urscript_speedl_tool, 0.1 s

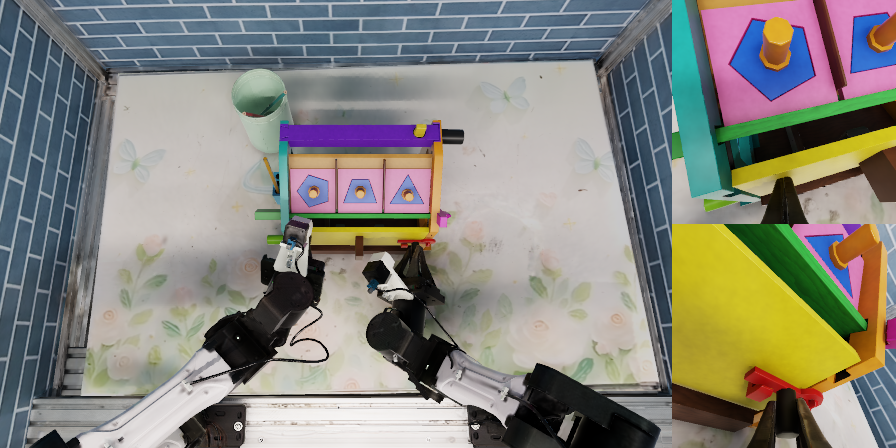R 129 767 147, 18 19 96, 72 -69 0, 13. L -67 732 163, 23 51 83, 96 0 -27, 0. Camera 868, -2 97 26, 100 2 0

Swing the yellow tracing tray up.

speedl(in_tool([0.000, 0.000, 0.000, 0.03, 0.00, 0.06]), a=5) # right
rq_move(255) # right
speedl(in_tool([0.000, 0.000, 0.000, 0.00, 0.00, 0.00]), a=5) # left
rq_move(255) # left
